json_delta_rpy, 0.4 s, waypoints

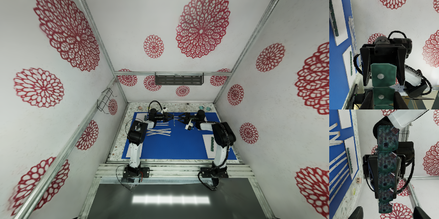R 392 -52 190, 1 100 0, -1 0 100, 56. L 408 12 188, 0 -100 2, 0 2 100, 23. Camera -94 83 881, 65 0 -76, 0 -100 0

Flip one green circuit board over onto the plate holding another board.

{"right": {"position": {"x": -12.0, "y": 45.4, "z": 4.2}, "rotation": {"roll": -0.1, "pitch": 1.3, "yaw": 0.4}, "grip": 0.59}, "left": {"position": {"x": -0.1, "y": -0.2, "z": 0.0}, "grip": 0.19}}
